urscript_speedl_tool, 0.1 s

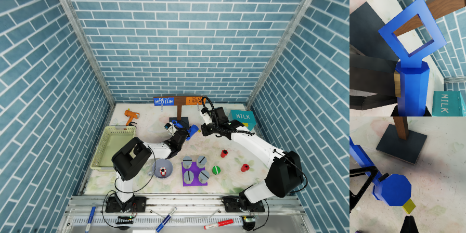R 172 700 497, -33 78 54, 89 8 44, 0. L 64 764 529, 27 40 88, 52 -82 21, 23. Camera 883, 1 77 64, 100 -1 0

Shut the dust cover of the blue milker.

speedl(in_tool([0.000, 0.000, 0.000, 0.00, 0.00, 0.00]), a=5) # right
rq_move(255) # right
speedl(in_tool([0.003, -0.020, 0.004, 0.06, -0.03, 0.02]), a=5) # left
rq_move(255) # left
